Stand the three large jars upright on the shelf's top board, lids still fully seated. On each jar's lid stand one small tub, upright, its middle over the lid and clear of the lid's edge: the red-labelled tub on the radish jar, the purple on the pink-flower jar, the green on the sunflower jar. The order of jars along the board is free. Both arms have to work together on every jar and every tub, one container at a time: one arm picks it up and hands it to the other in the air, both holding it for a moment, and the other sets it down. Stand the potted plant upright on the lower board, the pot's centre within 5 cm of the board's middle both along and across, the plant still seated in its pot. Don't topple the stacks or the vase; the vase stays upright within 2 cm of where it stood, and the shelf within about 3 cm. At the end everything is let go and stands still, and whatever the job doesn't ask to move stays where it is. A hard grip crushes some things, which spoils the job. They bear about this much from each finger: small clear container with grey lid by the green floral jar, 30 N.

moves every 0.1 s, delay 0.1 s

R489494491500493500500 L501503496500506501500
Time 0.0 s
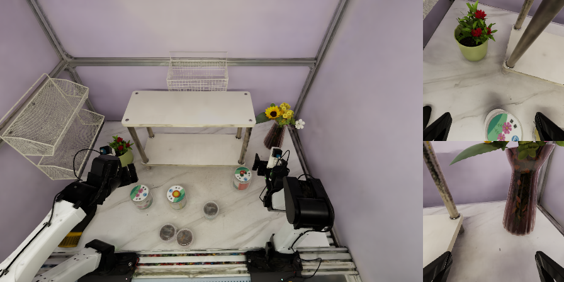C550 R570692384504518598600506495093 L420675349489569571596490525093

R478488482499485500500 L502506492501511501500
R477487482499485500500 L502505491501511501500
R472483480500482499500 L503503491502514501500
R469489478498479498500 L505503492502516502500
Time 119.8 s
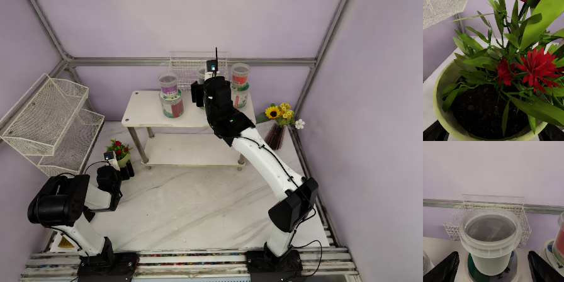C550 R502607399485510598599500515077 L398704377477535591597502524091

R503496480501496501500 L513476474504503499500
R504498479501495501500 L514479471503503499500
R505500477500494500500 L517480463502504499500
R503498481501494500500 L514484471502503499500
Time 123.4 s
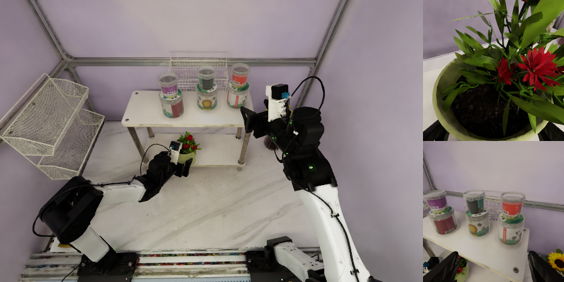C550 R537602365457506590590502543077 L475690381536539585592502460090

R506513493497495498500 L522483538509503494500
R506513495497496498500 L520484535508503494500
R504514495496496498500 L516490527508504495500
R504514496496496498500 L512492519508503495500
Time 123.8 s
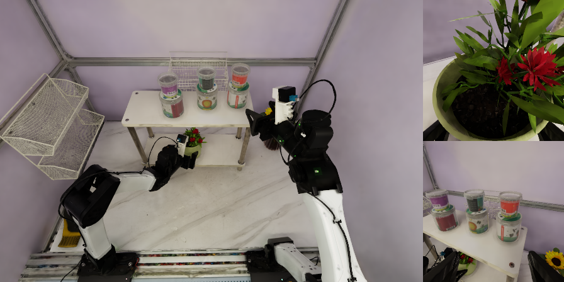C550 R540602363455506589589502545077 L480692391536538585592502460090

R504513497496497499500 L510494515508503495500
R502513497497497499500 L509490513509503495500
R501512498497498499500 L508492511508503495500
R501512499497498499500 L507494509507503496500
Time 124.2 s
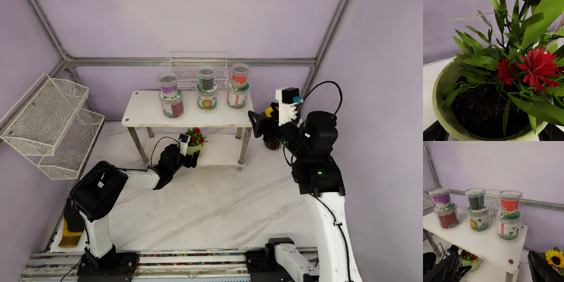C550 R541602362453506588588502547077 L481695394537536586592501460090

R502512500497499499500 L506496508506503496500
R502512500497499499500 L505498507505503497500
R502512500497499499500 L505501506504503498500
R502512500497499499500 L504503506503503498500
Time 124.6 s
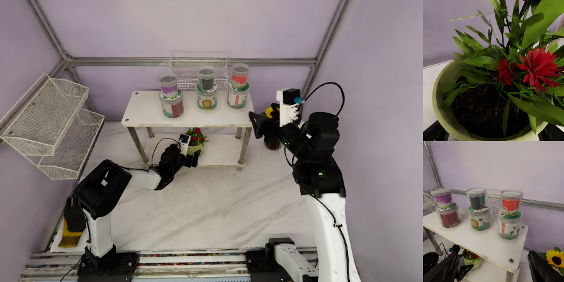C550 R542602361452506588588502548077 L482695396538532587592501460090

R502513501497499499500 L504503505503503498500
R501513502497500499500 L503503504502503499500
R501512502497500499500 L503502503502503499500
R501511502497500498500 L503503503501503500500
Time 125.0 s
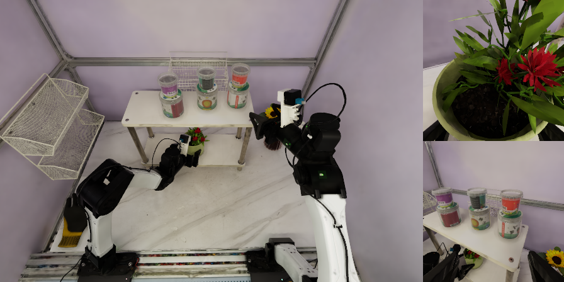C550 R542602361452506587588502548077 L482695396538531587592500460090

R501511502497500498500 L503503503501503500500
R501510502497500499500 L502503503
R501508502 L502503502
R501504501 L501502500
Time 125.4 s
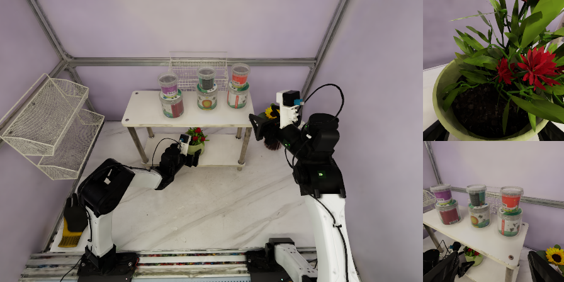C550 R542605361452508587588502548077 L483695397539530587591500459090

L501503500
L501503499
L501503499
L500502499
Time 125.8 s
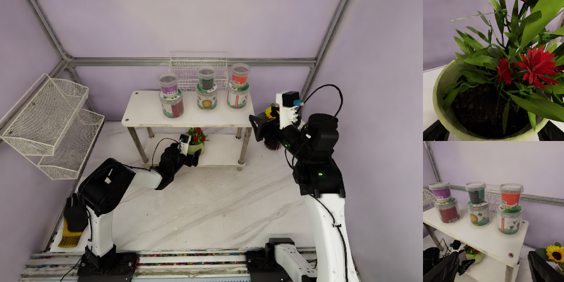C550 R542605361452509587588502548077 L483695397540529587591501458090

L500503499
L500502499
L500502499
L500502499
L500502499
L500502499
L500502499
L500502499
L500502499
L500502499
L500502499
L500502499
L500502499
L500502499
L500502498499500500514
L499501498
L493497485
L487488474
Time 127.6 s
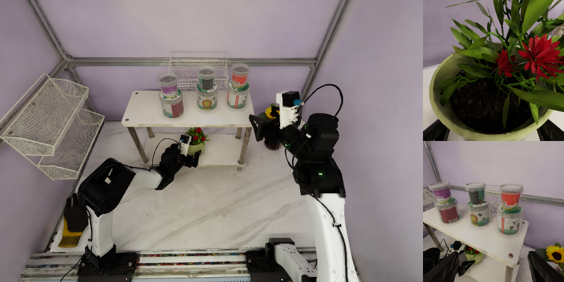C550 R542605361452509587588502548077 L483698397540532586591501458091

L486479473504499497500
L486461472508499495500
L489451475510499493500
L488454475510499493500
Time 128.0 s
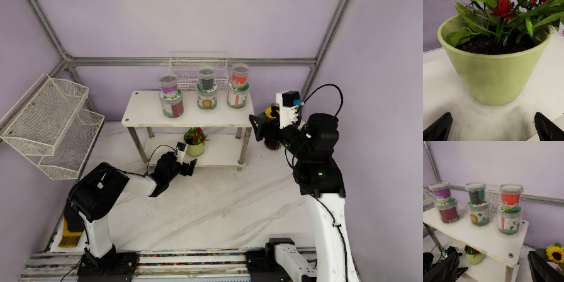C550 R542605361452509587588502548077 L477701385540539583590502456091

L492461485509498493500
L493467488508498494500
L493471489507498495500
L491471487507497495500
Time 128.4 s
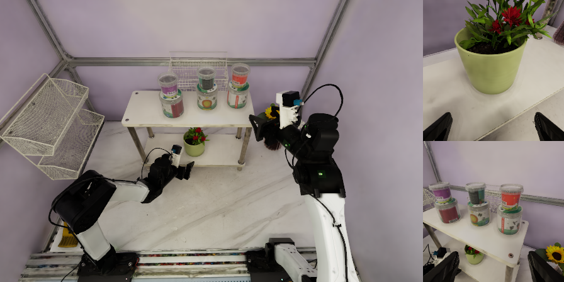C550 R542605361452509587588502548077 L475697380541537583589502455091

L492469490508497495500
L493470492508497494500
L493472494507497494500
L493474494507497495500
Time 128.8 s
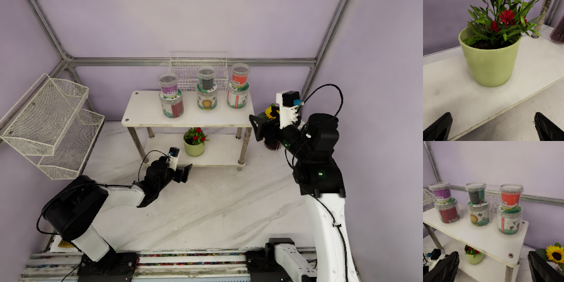C550 R542605361452509587588502548077 L473695375541537583589502455091

L494473494507497495500
L494473494507497494500
L495474496507497494500
L496475499507497494500
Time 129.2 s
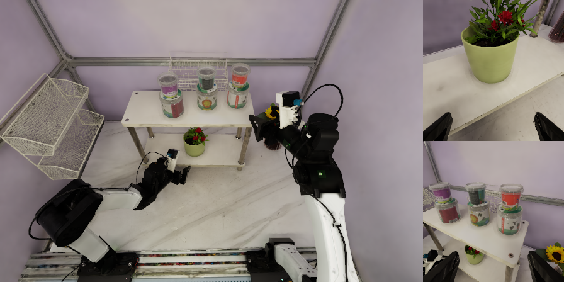C550 R542605361452509587588502548077 L472694373541537583589502455091

L497476501507497494500
L498476502507497494500
L498476502507497494500
L498476502507497494500
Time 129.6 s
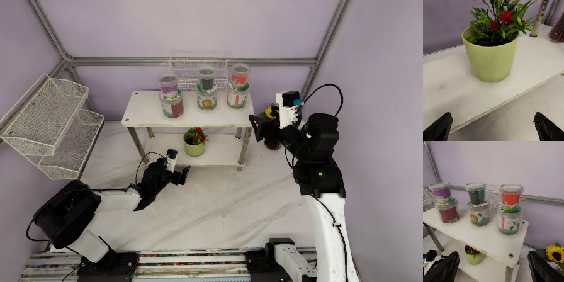C550 R542605361452509587588502548077 L472693373541537583589502455091

L498478502507497495500
L499483502506498496500
L500490502504499497500
L500496501
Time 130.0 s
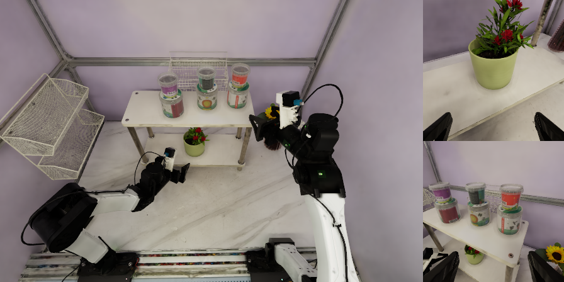C550 R542605361452509587588502548077 L472688373540531586590501457091

hold
hold
hold
hold
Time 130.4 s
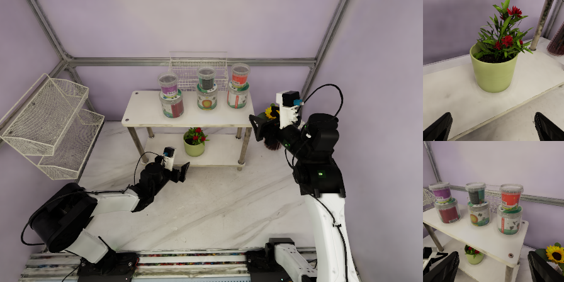C550 R542605361452509587588502548077 L472687373541529587591500458091

hold
hold
hold
hold
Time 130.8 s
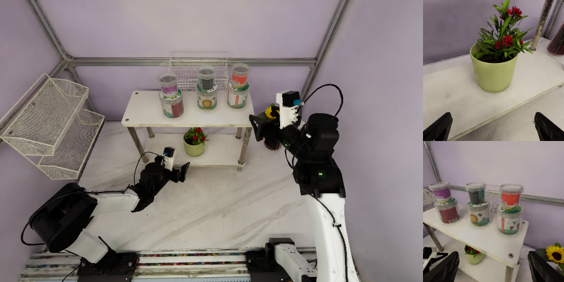C550 R542605361452509587588502548077 L472687373541529587591500458091

hold
hold
hold
hold
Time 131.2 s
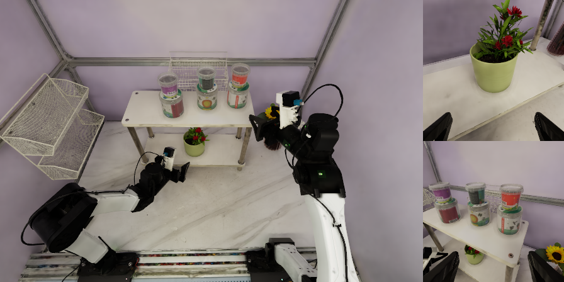C550 R542605361452509587588502548077 L472687373541529587591500458091

hold
hold
hold
hold
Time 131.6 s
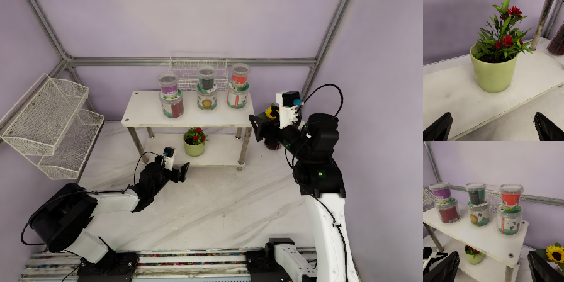C550 R542605361452509587588502548077 L472687373541529587591500458091

done
